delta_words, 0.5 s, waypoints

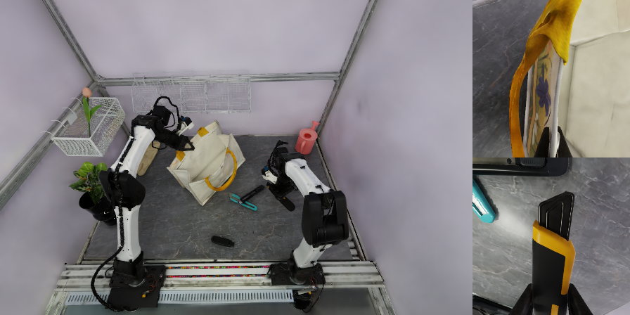R 179 779 413, 1 100 -1, 79 0 62, 33. L -216 664 594, 61 77 19, 69 -40 -60, 5. Camera 878, -1 78 63, 100 2 0

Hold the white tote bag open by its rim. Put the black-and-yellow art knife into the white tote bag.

R right 0 tipaway 0 close 33 L left 1 down 1 near 2 tipnear 1 close 5
